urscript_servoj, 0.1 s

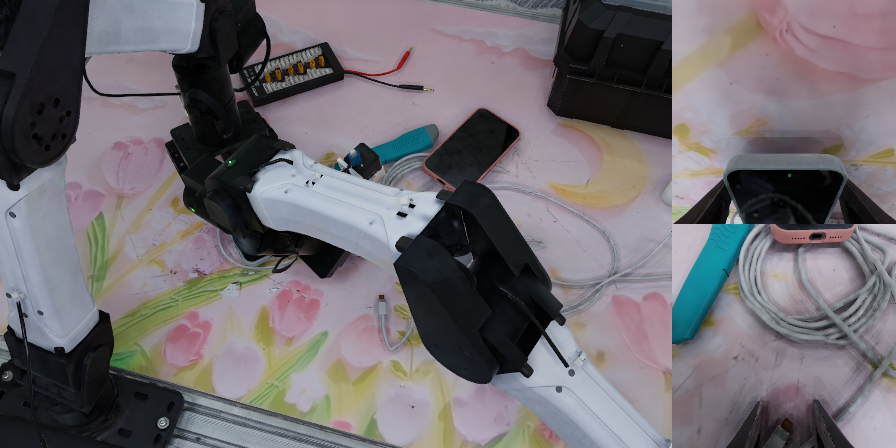R joints 67 153 132 -77 41 103, 281 89 14, 53 -37 -76, -55 -83 2, 32. L joints -8 107 69 -55 4 -52, 310 251 33, -8 -8 -99, 70 -71 -1, 74. Camera -126 -15 720, 50 15 -85, 26 -96 -1
servoj([1.1619, 2.6730, 2.2961, -1.3519, 0.7107, 1.7921]) # right
rq_move(163) # right
servoj([-0.1354, 1.8752, 1.2078, -0.9641, 0.0617, -0.9037]) # left
rq_move(41) # left

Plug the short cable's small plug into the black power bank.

servoj([1.1814, 2.7195, 2.3958, -1.4035, 0.7067, 1.8063]) # right
rq_move(167) # right
servoj([-0.1352, 1.8754, 1.2083, -0.9652, 0.0605, -0.9032]) # left
rq_move(163) # left
